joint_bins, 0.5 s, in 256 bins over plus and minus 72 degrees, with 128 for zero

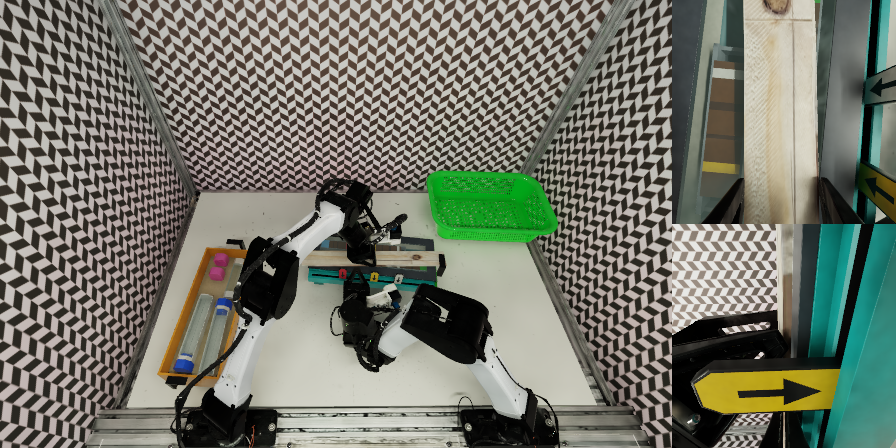R joints 60 130 54 70 65 95, 354 16 91, 100 -8 -6, -6 0 -100, 0. L joints -32 132 117 -58 24 54, 399 -25 101, -1 -48 -88, -100 1 0, 47. Camera -129 80 883, 63 -1 -77, -1 -100 1

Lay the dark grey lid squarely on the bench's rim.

128 128 128 128 128 128 0 129 136 143 118 130 136 95
